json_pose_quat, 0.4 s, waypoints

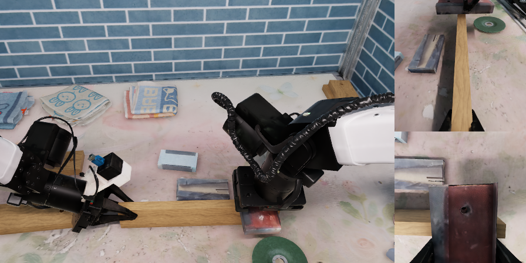R 234 -128 79, 34 5 -94, 5 -100 -4, 62. L 241 101 44, 2 -88 -47, -100 -2 0, 18. Camera -124 1 561, 75 -4 -66, -3 -100 3
{"right": {"position": [0.234, -0.128, 0.079], "rotation": [0.024, -0.984, -0.021, -0.174], "gripper": 0.062}, "left": {"position": [0.241, 0.101, 0.044], "rotation": [0.357, 0.613, -0.601, 0.368], "gripper": 0.018}}

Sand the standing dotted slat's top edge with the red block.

{"right": {"position": [0.236, -0.067, 0.075], "rotation": [0.034, -0.984, -0.007, -0.173], "gripper": 0.022}, "left": {"gripper": 0.000}}
